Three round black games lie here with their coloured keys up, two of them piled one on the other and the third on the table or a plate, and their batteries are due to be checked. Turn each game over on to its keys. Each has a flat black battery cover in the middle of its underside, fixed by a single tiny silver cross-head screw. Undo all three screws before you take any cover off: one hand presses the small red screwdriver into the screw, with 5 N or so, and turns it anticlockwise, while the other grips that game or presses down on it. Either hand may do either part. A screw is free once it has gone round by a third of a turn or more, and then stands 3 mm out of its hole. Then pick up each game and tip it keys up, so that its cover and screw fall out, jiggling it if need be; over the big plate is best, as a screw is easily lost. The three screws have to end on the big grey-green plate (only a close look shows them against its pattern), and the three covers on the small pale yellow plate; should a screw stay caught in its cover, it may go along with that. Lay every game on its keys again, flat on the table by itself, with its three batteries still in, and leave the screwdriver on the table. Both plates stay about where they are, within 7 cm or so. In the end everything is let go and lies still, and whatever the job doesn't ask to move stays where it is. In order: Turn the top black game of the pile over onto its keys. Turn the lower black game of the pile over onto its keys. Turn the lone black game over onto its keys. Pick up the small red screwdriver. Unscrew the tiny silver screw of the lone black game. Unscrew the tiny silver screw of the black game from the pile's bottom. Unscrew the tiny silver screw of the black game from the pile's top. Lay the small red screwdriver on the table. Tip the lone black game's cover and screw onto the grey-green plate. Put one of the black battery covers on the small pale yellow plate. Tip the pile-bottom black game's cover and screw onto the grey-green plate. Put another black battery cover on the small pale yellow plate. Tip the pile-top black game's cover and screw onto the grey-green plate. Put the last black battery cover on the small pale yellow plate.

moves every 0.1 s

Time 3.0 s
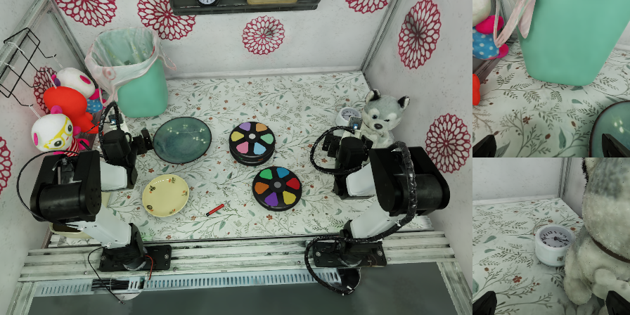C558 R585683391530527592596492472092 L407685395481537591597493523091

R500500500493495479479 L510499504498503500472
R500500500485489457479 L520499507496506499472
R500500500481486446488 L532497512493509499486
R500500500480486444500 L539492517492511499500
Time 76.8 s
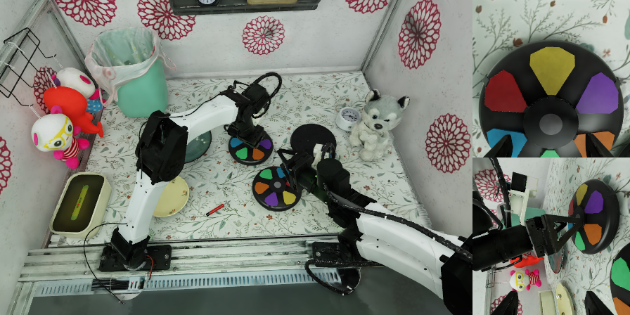C558 R531670362441525577523596487055 L506694392514596522584500446063

L502517500498502499500
L502518500498502499500
L501518499497502500500
L502514500498502500500
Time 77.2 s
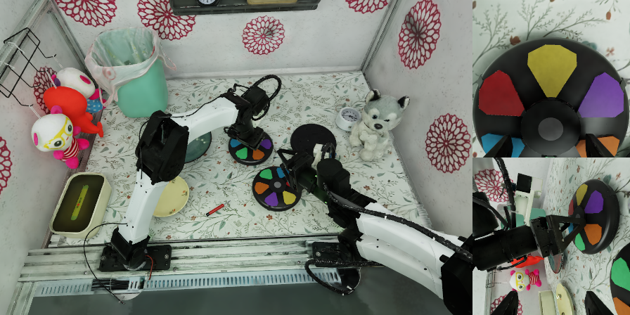C558 R531670362441525577523596487055 L506696392514596522584500446063

L502512500498502499500
L502512500498502500500
L501512499497502500500
L501511499497502500500
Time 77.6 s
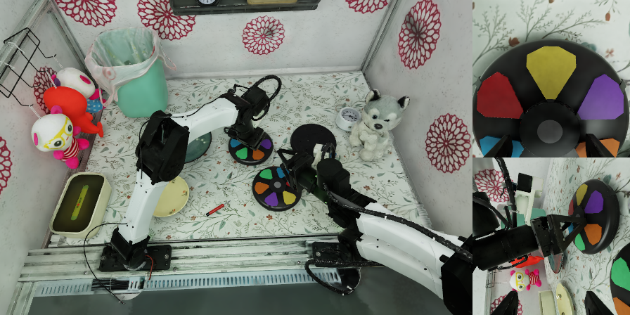C558 R531670362441525577523596487055 L507696392515596522584500445063

L501510500497502500500
L501508500
L501506500
L500506500
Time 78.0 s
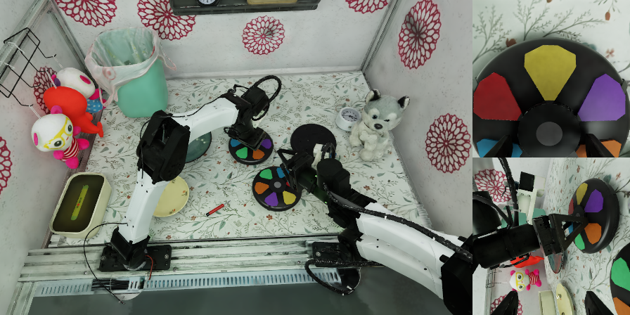C558 R531670362441525577523596487055 L507697393516596522583499444063

L499506499
L499506498
L499506498
L499506498
L499506498499500501466
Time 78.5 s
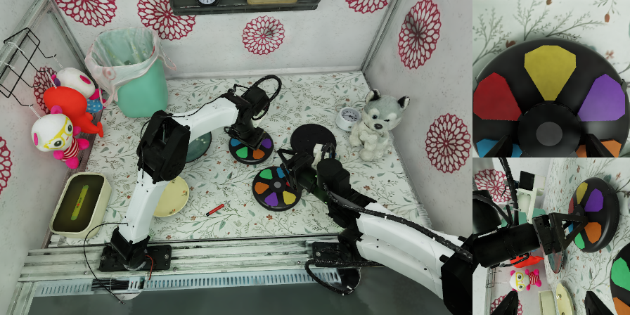C558 R531670362441525577523596487055 L507697393516596522583499444055

L498506498499500501466
L498507496498500502482
L498508493497500502500
L498508493497500502500
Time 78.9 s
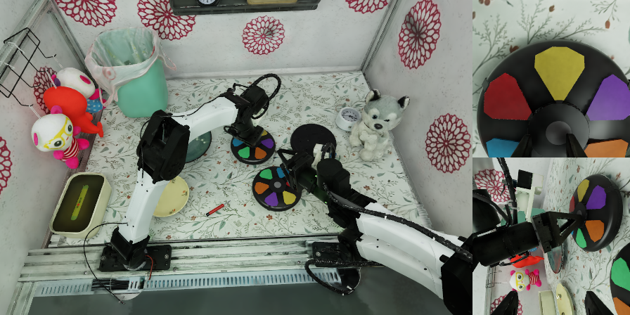C558 R531670362441525577523596487055 L507696394517596523583499444030

L498507493498500502500
L498507493498500502500
L498508493497500502500
L498508493497500502500
L498507493498500502500
L498507493498500502500
L498507493497500502500
L498508493497500502500
L498507493498500502500
L498507493498500502533
L498508493497500502533
L497507493498500502518
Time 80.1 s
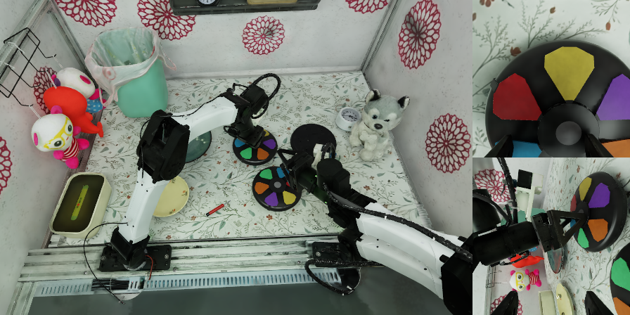C558 R531670362441525577523596487055 L507697395517596523583498444062

L497507493497500503500
L497507493497500503500
L497507493497500503500
L497499493498500503500
L497491493498500502500
L497484494498500502500
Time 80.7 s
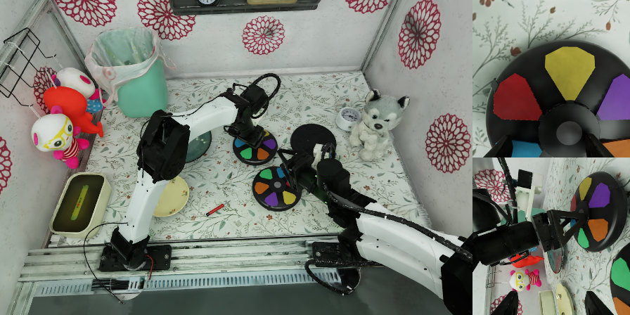C558 R531670362441525577523596487055 L507696395517596522583498444063

L497477494
L498478495
L501479497
L502481499
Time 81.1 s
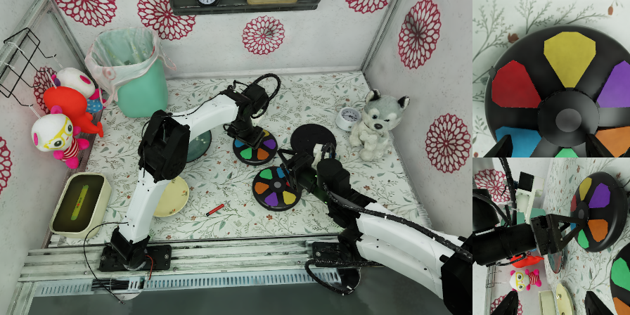C558 R531670362441525577523596487055 L506696392514598517583498444063

L503481501503500499500
L504480502503500498500
L505480503504500498500
L504483503504500498500
